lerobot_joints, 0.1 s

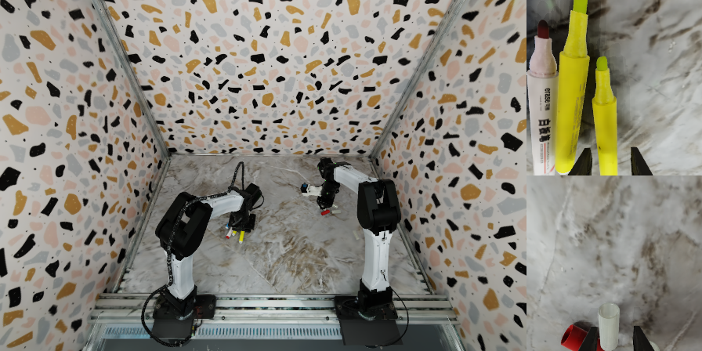R joints 10 126 94 -58 0 -56, 408 -232 25, 0 0 -100, 92 -40 0, 27. L joints -32 110 68 -48 -1 -26, 283 125 23, 1 0 -100, -12 -99 0, 30. Camera -133 53 875, 64 -1 -77, 0 -100 1
{"right_j1.pos": 9.6, "right_j2.pos": 126.3, "right_j3.pos": 93.9, "right_j4.pos": -58.0, "right_j5.pos": 0.0, "right_j6.pos": -56.5, "right_grip.pos": 29, "left_j1.pos": -32.5, "left_j2.pos": 110.1, "left_j3.pos": 68.3, "left_j4.pos": -48.0, "left_j5.pos": -0.6, "left_j6.pos": -25.8, "left_grip.pos": 31}

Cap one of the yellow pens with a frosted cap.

{"right_j1.pos": 9.5, "right_j2.pos": 126.8, "right_j3.pos": 92.4, "right_j4.pos": -56.3, "right_j5.pos": -0.5, "right_j6.pos": -57.0, "right_grip.pos": 28, "left_j1.pos": -32.5, "left_j2.pos": 110.6, "left_j3.pos": 67.0, "left_j4.pos": -46.3, "left_j5.pos": -0.6, "left_j6.pos": -25.9, "left_grip.pos": 31}
